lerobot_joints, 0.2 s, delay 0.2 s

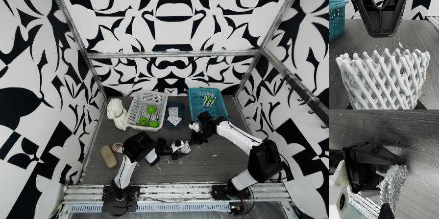R joints 25 90 66 -56 -32 19, 242 -94 122, -9 54 -84, 13 -83 -55, 0. L joints -43 124 35 77 38 7, 235 -68 41, 13 -97 -20, -99 -13 1, 52. Camera -127 63 907, 63 0 -78, -1 -100 0
{"right_j1.pos": 24.8, "right_j2.pos": 90.0, "right_j3.pos": 66.1, "right_j4.pos": -56.2, "right_j5.pos": -31.7, "right_j6.pos": 19.2, "right_grip.pos": 0, "left_j1.pos": -43.1, "left_j2.pos": 123.8, "left_j3.pos": 34.7, "left_j4.pos": 77.0, "left_j5.pos": 37.5, "left_j6.pos": 7.4, "left_grip.pos": 57}

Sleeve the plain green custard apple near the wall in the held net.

{"right_j1.pos": 26.3, "right_j2.pos": 92.5, "right_j3.pos": 68.3, "right_j4.pos": -57.5, "right_j5.pos": -30.5, "right_j6.pos": 17.7, "right_grip.pos": 0, "left_j1.pos": -43.1, "left_j2.pos": 123.8, "left_j3.pos": 34.7, "left_j4.pos": 77.0, "left_j5.pos": 37.5, "left_j6.pos": 7.4, "left_grip.pos": 58}
